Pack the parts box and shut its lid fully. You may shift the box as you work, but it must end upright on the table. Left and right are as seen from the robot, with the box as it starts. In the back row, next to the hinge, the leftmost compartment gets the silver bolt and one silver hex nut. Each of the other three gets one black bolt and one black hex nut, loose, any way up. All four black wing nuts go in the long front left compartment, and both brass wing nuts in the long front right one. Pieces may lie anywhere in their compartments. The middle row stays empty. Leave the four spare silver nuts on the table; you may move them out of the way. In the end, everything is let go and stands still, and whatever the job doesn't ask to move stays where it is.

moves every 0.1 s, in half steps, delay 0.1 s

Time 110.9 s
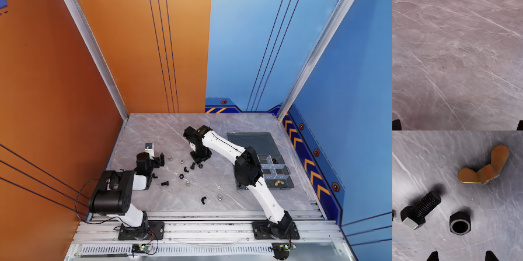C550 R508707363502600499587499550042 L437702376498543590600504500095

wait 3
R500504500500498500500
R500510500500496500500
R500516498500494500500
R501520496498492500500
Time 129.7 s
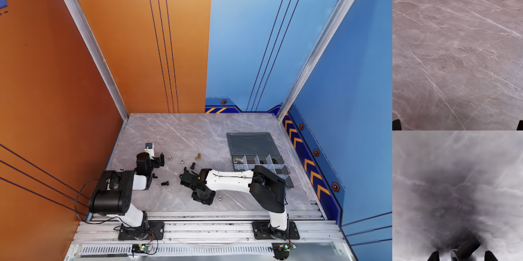C550 R510718314501600499595499468041 L437702376498543590600504500095

hold
hold
hold
R500498498500500500460
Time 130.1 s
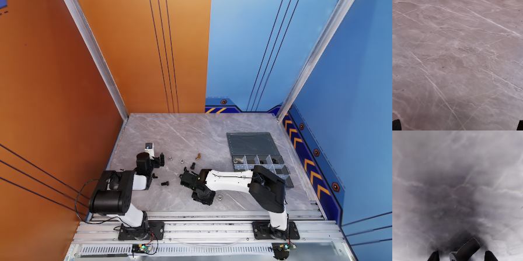C550 R510719314501600499595498468041 L437702376498543590600504500095

R500498498500500500460
R500498498500500500482
R500500500500500500484
R500500502500500500484
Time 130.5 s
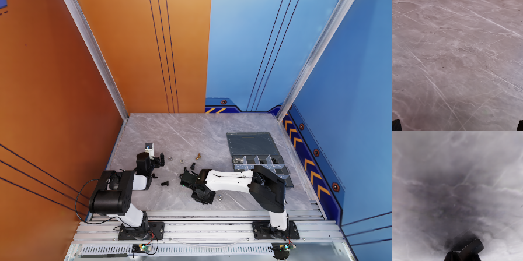C550 R510719314501600498595498468017 L437702376498543590600504500095

R500500500500500500484
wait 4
R504452503500496500490
R510404503500492500490
R527372510500488500490
R542352518501484504490
R570376522501484504490
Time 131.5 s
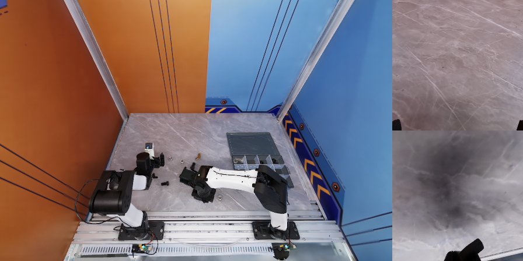C550 R511709315502600498595498470017 L437702376498543590600504500095

R586408522500482500490
R586436518498482498490
R591462515499480496490
R593474515499480496490
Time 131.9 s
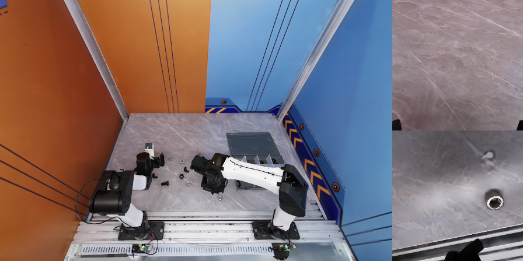C550 R521696320500600499597500474017 L437702376498543590600504500095

R594478519500480498490
R570478516502482502490
R570480518502482502490
R574482520502480502490
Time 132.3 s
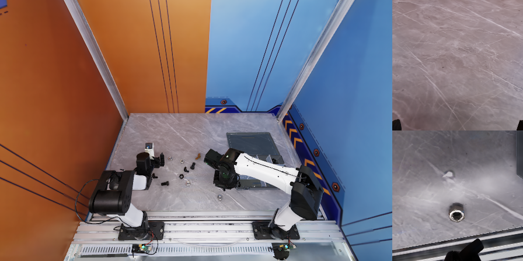C550 R535695323502600497598498479017 L437702376498543590600504500095

R586484524502480502490
R568484518504482503490
R567484515504478503490
R570486518504478503490
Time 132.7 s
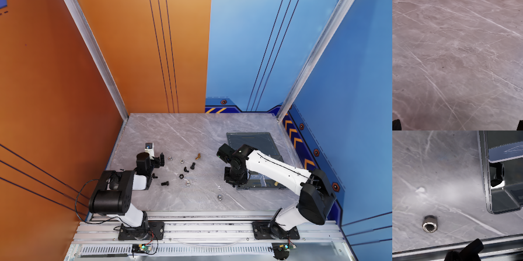C550 R547695327501600497599498483017 L437702376498543590600504500095

R584486522504478503490
R568486518504482503490
R566488517504478503490
R568490518502476500490
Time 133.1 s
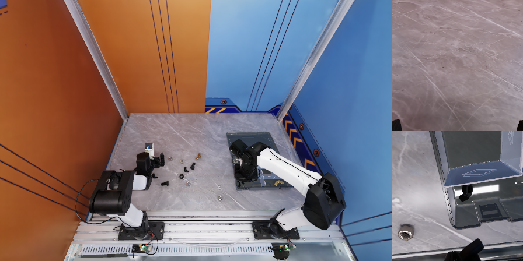C550 R558694331501600497599499487017 L437702376498543590600504500095

R582494521502476500490
R563490515504480501490
R553500511504478501490
R551510513506478501490
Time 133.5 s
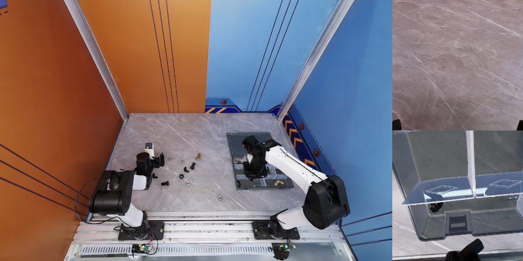C550 R570695335501600496600499492017 L437702376498543590600504500095

R543530512506480501490
R534542515508482503490
R514542514510482503490
R503540519510486503490
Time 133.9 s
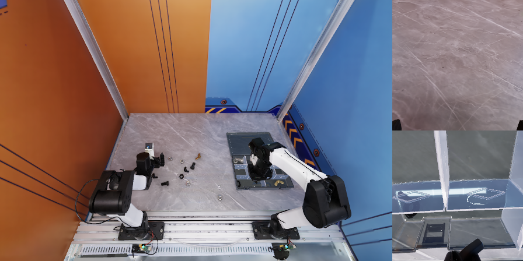C550 R576701334501600494600499499017 L437702376498543590600504500095

R499538520510492501490
R498540518510494501490
R498538514508496501490
R500534514508496501490
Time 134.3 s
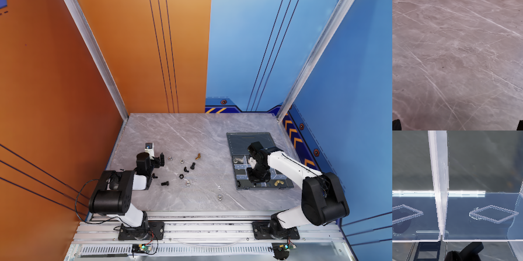C550 R577708334501600495600499502017 L437702376498543590600504500095

R498526516508496501490
R500516514508496501490
R500512514508496501490
R501512510506496501490
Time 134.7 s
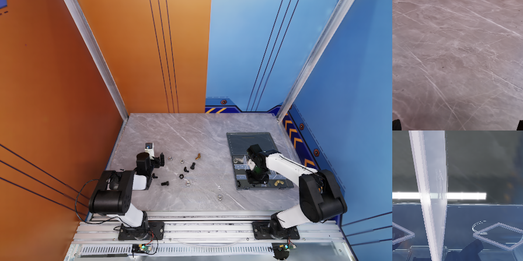C550 R576713335500600496600500502017 L437702376498543590600504500095

R501514506
R501516504
R501516506
R501510508
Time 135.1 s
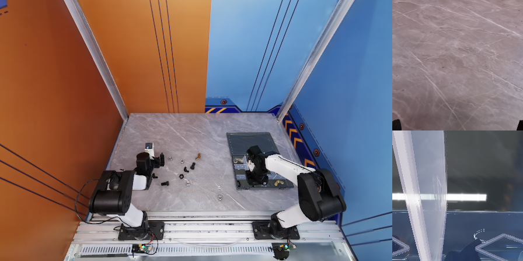C550 R576715334500600496600500503017 L437702376498543590600504500095

R501504508
R501500508
R501498506
R501498504
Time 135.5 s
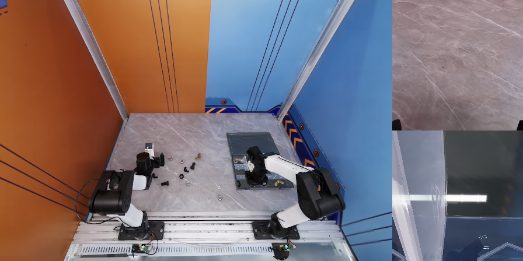C550 R576717335500600497600500503017 L437702376498543590600504500095

R501498504
R501498504
R501498504
R502498502
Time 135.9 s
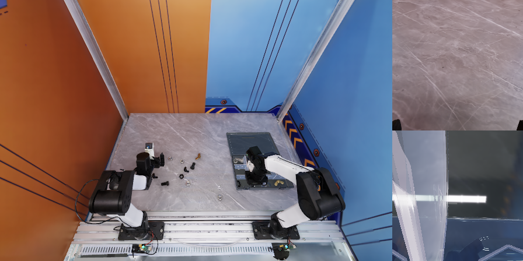C550 R576717335500600497600500504017 L437702376498543590600504500095

hold
hold
hold
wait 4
R500498502502502500515
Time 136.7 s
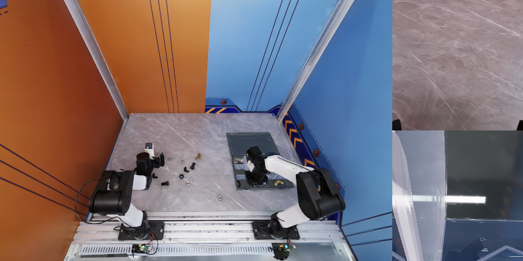C550 R577717335500600498600500504017 L437702376498543590600504500095

R500498500502502500515
R500500500500502500513
hold
hold
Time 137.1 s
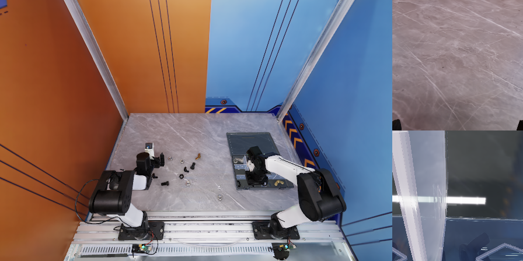C550 R577716335500600499600500504031 L437702376498543590600504500095

hold
R500452500
R500406500
R493382505502504500500
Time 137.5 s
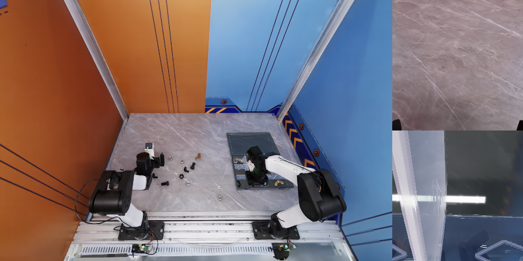C550 R577714335500600498600500504031 L437702376498543590600504500095

R489386505504508501500
R480422495496510499500
R471446492490510497500
R447464507494510497500
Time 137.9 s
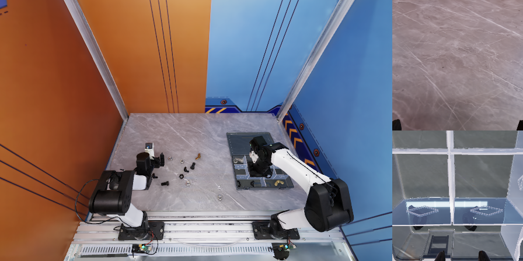C550 R575698339499600504600501500031 L437702376498543590600504500095

R430478523496514497500
R434490525496514497500
R431496531498518498500
R429496535502518498500
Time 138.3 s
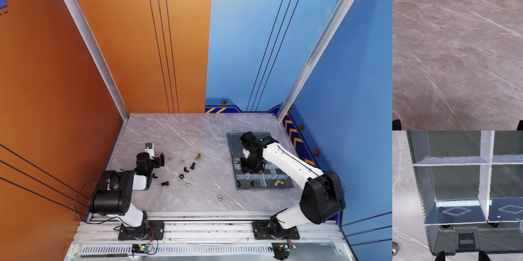C550 R565694343499600503600501496031 L437702376498543590600504500095

R420498539504518501500
R439498532502514500500
R438500536504516501500
R432498541504516501500
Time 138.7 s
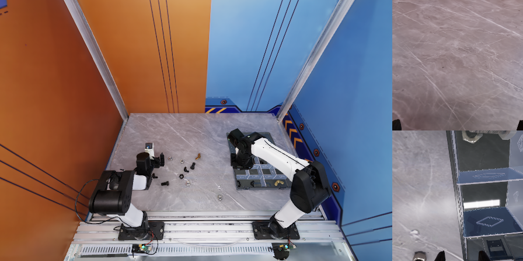C550 R554694348500600504599501489031 L437702376498543590600504500095

R417498545506516499500
R433502533504512499500
R437502530502514498500
R435502533502516498500
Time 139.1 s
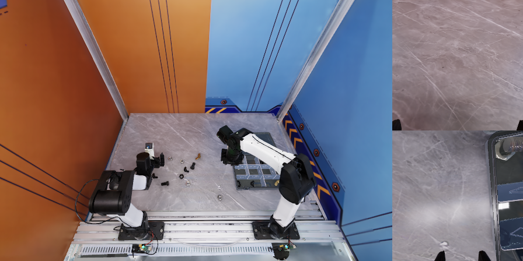C550 R543694354499600507599502483031 L437702376498543590600504500095

R419500543504516499500
R435506529502512498500
R440508524503512496500
R440506526503514496500
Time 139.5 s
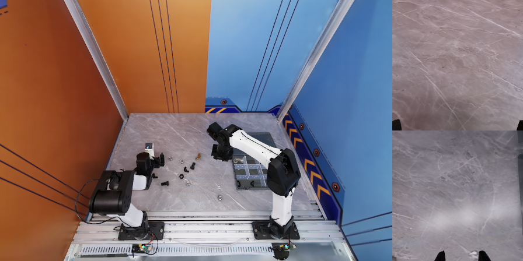C550 R532693360498600510597504477031 L437702376498543590600504500095

R424504538505514497500
R438508526501512496500
R442518522501512496500
R442522522499514496500
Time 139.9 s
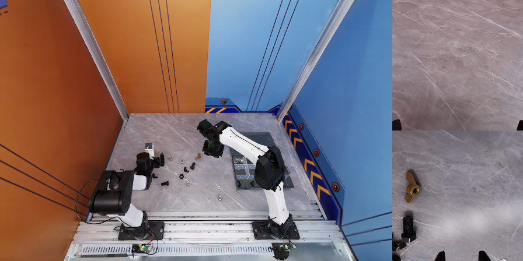C550 R521693367498599513596506471031 L437702376498543590600504500095

R431524533501514496500
R442524522501510496500
R458534514499510494500
R471538508497510492500
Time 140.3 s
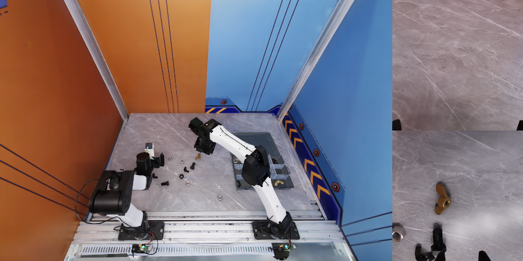C550 R511695373497599515594508466031 L437702376498543590600504500095

R468536514501510494500
R472538510499508494500
R482532500499504494500
R486528498499502494500
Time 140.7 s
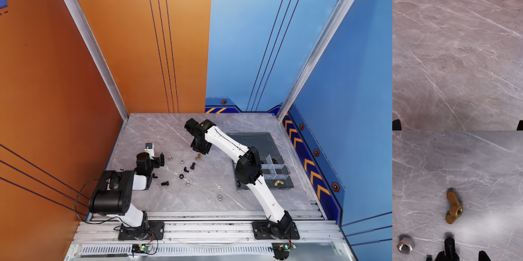C550 R507699376498599516592508461031 L437702376498543590600504500095

R492528497
R490534499501502494500
R488538500
R488540500
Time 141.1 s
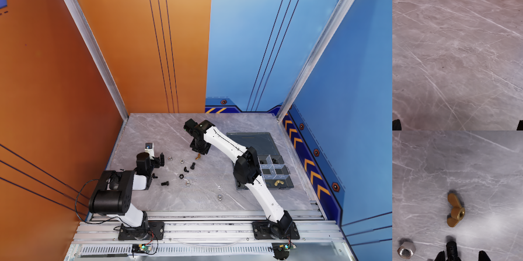C550 R506700376499599516591507459031 L437702376498543590600504500095

R488544500499502496500
R490544501
R490538499
R492534497
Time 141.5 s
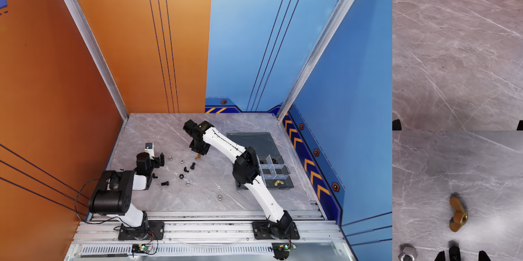C550 R506702377499599516590508458031 L437702376498543590600504500095

R495532495
R495532493499498494500
R495532493497498494500
R495528493499498494500
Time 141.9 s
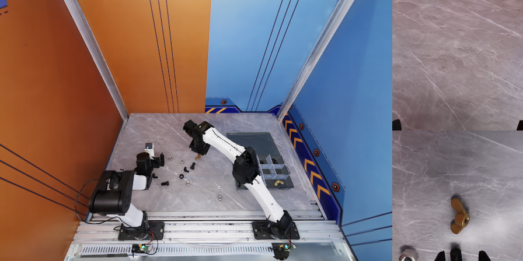C550 R505703377499599516590508458031 L437702376498543590600504500095

R495516495
hold
R500492502
R502492502
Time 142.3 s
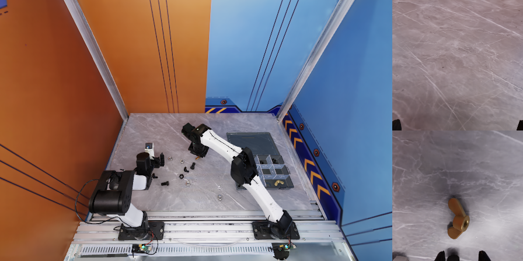C550 R505707376502599516591505459031 L437702376498543590600504500095

R502492502
R502494500
R502494500
R502494500
R500492502
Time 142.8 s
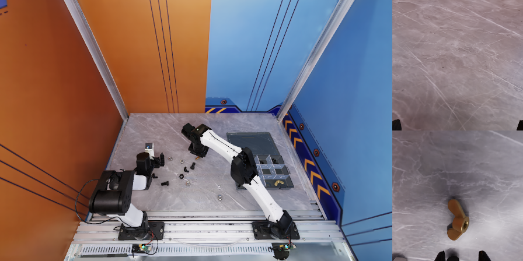C550 R505707376502599516591505459031 L437702376498543590600504500095

R500492502
R500490502
R500492502
R500492502
R498492502
R498492502
R498492500
R498492502
R498492502
R498492502
R497498504500502502511
R497504504502502502511
R497512506500504502506
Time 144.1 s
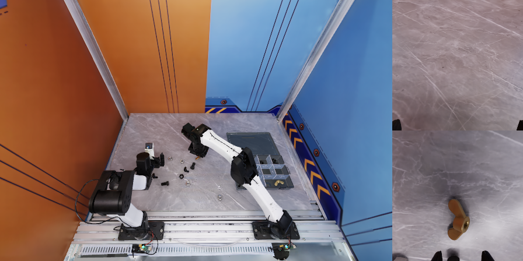C550 R505707376502599516591505459038 L437702376498543590600504500095

R499520504
R501524504
R500530502498504500500
R502532500
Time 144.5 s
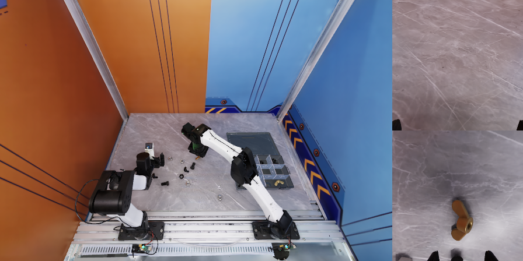C550 R504707377501599517590507458041 L437702376498543590600504500095

R504538499
R504536501
R504536501
R504538503
